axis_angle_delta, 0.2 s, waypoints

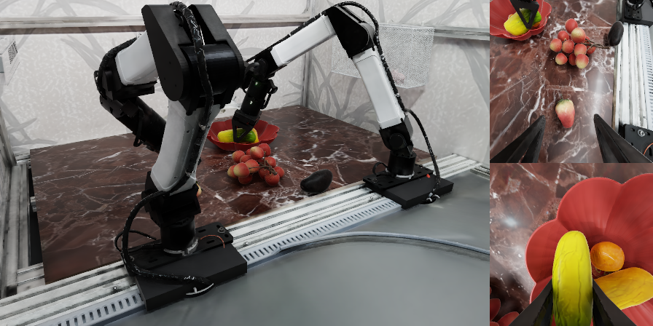R 394 -42 55, 25 25 -93, 70 -71 0, 43. L 175 216 125, 16 -65 -74, -97 -26 2, 68. Camera -539 472 445, 79 -45 -41, -50 -87 0

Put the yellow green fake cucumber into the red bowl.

right position: 0.2 0.3 0.0; rotation: 0.76 -0.41 0.50 0.8; gripper: 3.8
left rotation: 0.25 -0.97 0.01 0.1; gripper: 6.9
